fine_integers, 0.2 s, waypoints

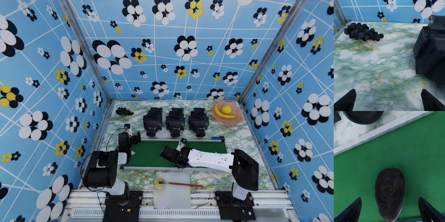R 214 15 76, 47 5 -88, -31 -93 -22, 84. L 380 313 74, 90 2 -44, 4 -100 2, 93. Camera -105 70 923, 62 0 -78, 1 -100 0
21423,1530,7629,-28685,5338,-6938,8396,37962,31291,7387,-26613,-668,-16642,9280

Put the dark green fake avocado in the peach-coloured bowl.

22401,2000,4811,-28768,5359,-6613,8456,37971,31297,7405,-26606,-670,-16651,9280
